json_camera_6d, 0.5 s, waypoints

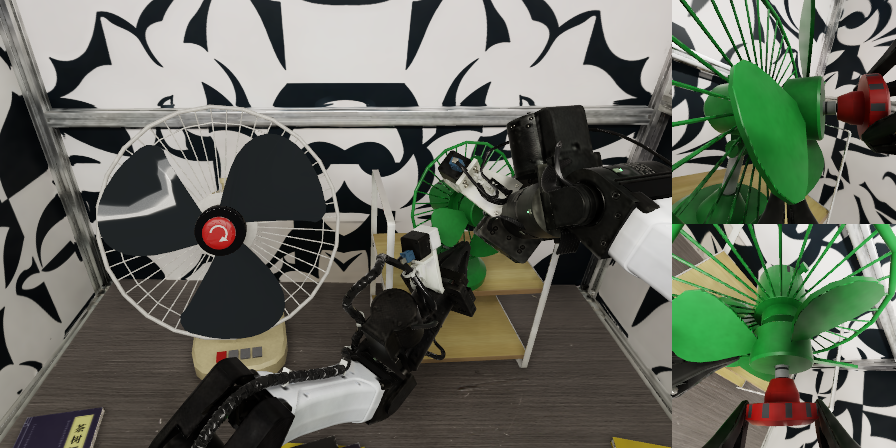R 233 -7 610, 9 4 99, 59 -81 -2, 49. L 194 40 677, 56 -73 39, 69 14 -71, 0. Camera 671, 0 -85 -52
{"right": {"position": [0.233, -0.007, 0.610], "rotation": [-0.803, -0.587, 0.100, 0.588, -0.809, -0.021], "gripper": 0.049}, "left": {"position": [0.194, 0.040, 0.677], "rotation": [-0.464, -0.669, -0.581, 0.686, 0.144, -0.713], "gripper": 0.000}}

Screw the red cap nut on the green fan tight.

{"right": {"position": [0.232, -0.008, 0.613], "rotation": [-0.804, -0.585, 0.105, 0.587, -0.809, -0.014], "gripper": 0.036}, "left": {"position": [0.194, 0.041, 0.677], "rotation": [-0.462, -0.671, -0.580, 0.686, 0.144, -0.713], "gripper": 0.000}}
